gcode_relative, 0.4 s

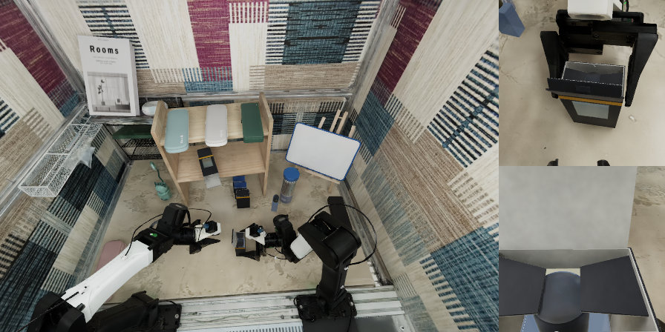R 220 -20 60, 6 97 -25, 100 -5 1, 83. L 215 75 147, 15 -79 -59, -99 -10 -11, 23. Camera -83 -31 900, 64 -4 -77, -6 -100 0

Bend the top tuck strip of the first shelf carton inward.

T1 G91 G1 X0.5 Y1.1 Z0.8 A0.4 B-0.3 C0.1 S74.5
T2 G91 G1 X0.5 Y-34.9 Z-8.6 A1.5 B3.2 C-5.0 S22.1
